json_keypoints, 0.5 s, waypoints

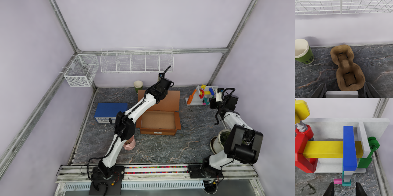R 439 -435 177, 88 0 -48, 0 -100 0, 28. L 520 -43 238, 85 -5 -52, -6 -100 0, 51. Camera -115 52 888, 63 0 -77, -1 -100 -1
{"right": {"points": [334.0, -434.8, 234.3, 439.3, -410.6, 176.8, 439.4, -458.8, 176.9]}, "left": {"points": [417.4, -36.6, 300.2, 517.7, -78.2, 237.9, 521.8, -7.1, 237.7]}}

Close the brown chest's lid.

{"right": {"points": [315.3, -420.3, 239.3, 418.0, -395.4, 177.6, 418.2, -443.7, 177.2]}, "left": {"points": [416.8, -34.6, 300.2, 515.2, -75.9, 235.1, 519.8, -5.9, 235.5]}}
